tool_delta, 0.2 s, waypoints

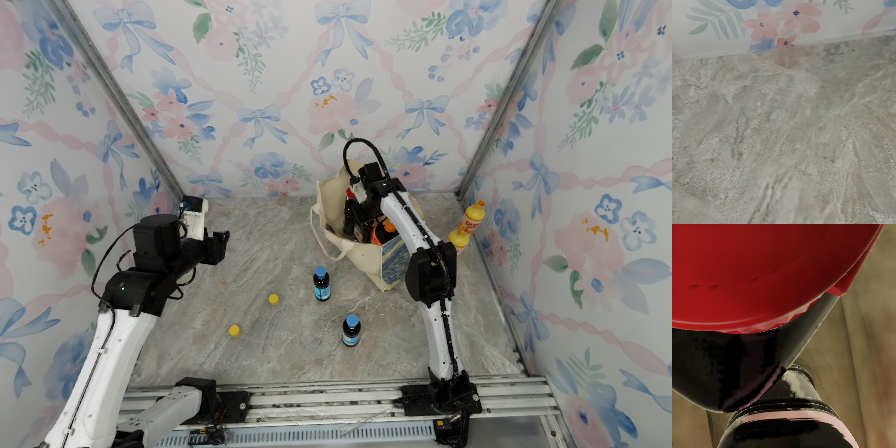R 88 769 621, -16 90 39, 89 -3 45, 39. L -298 574 409, 13 52 84, 99 1 -15, 56. Camera 918, -1 80 61, 100 1 0

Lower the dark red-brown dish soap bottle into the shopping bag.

R490493497505495499461 L500500500500500500499
